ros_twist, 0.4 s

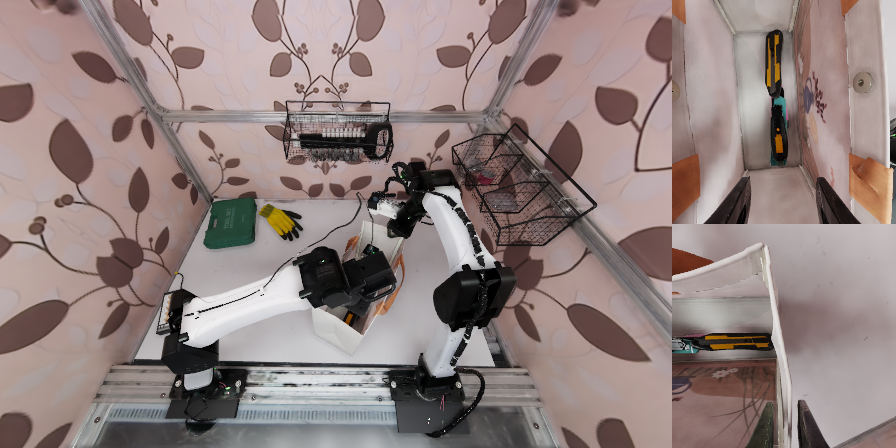R 375 -226 228, 15 23 -96, 87 -50 2, 15. L 172 -101 241, 32 -23 -92, -53 -85 3, 46. Camera -53 -56 798, 63 1 -78, 1 -100 0

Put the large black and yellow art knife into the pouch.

right_twist: {linear: {x: -0.017, y: -0.004, z: 0.085}, angular: {x: 0.05, y: -0.19, z: 0.00}}
right_gripper: {position: 0.040}
left_twist: {linear: {x: -0.027, y: 0.021, z: 0.040}, angular: {x: -0.13, y: -0.25, z: -0.03}}
left_gripper: {position: 0.045}
